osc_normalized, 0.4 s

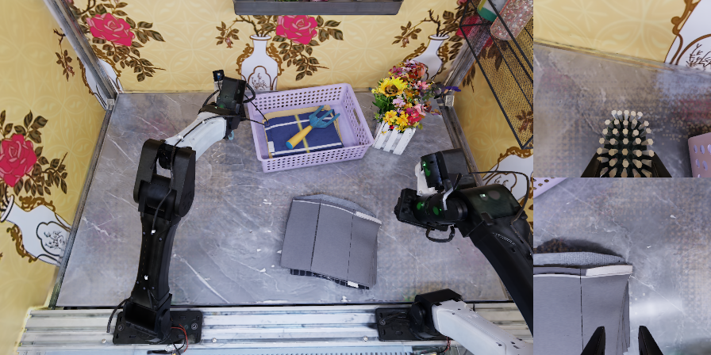R 217 -264 161, 38 8 -92, -23 -96 -18, 27. L 606 172 86, 75 17 -63, 23 -97 1, 34. Camera -86 44 839, 51 0 -86, -1 -100 -1

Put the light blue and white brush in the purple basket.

[0.000, 0.000, 0.000, 0.000, 0.000, 0.000, 0.38, -0.009, -0.007, 0.040, 0.002, 0.012, 0.001, 1.00]
